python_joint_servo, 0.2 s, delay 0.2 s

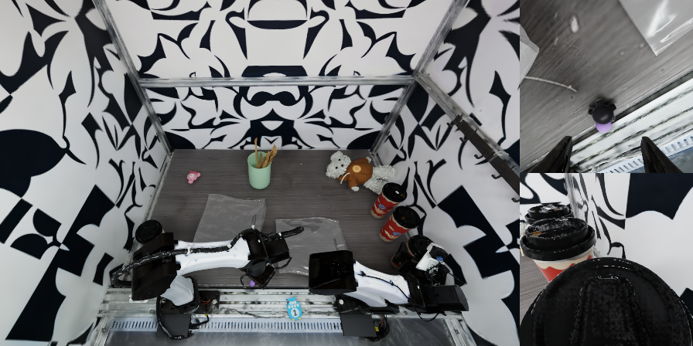R joints -98 32 8 -13 -68 -36, 135 -479 136, 87 -43 -22, -44 -90 1, 87. L joints -71 86 55 -57 1 -32, 77 73 66, 0 -1 -100, -62 -78 1, 61. Camera -127 59 895, 62 0 -78, 0 -100 0
right.servo_j([-1.717, 0.558, 0.132, -0.235, -1.190, -0.620])
right.gripper.move(0.087)
left.servo_j([-1.237, 1.502, 0.956, -0.996, 0.011, -0.563])
left.gripper.move(0.061)

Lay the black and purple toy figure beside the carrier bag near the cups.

right.servo_j([-1.811, 0.606, 0.192, -0.537, -1.279, -0.932])
right.gripper.move(0.089)
left.servo_j([-1.234, 1.500, 0.896, -0.909, 0.011, -0.600])
left.gripper.move(0.060)
